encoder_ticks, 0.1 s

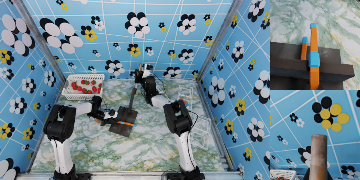R joints 22 132 92 45 -2 28, 615 -55 236, 91 40 8, 39 -80 -45, 16. L joints -13 118 70 -39 60 88, 318 86 60, -18 -84 -51, -98 20 1, 11. Camera -91 -39 909, 62 0 -78, 0 -100 -1
2298,3546,3094,2558,2020,2363,16,1904,3396,2846,1602,2726,3045,11

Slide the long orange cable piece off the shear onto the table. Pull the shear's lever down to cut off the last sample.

2318,3502,3068,2614,1997,2306,2,1909,3394,2845,1596,2726,3048,6
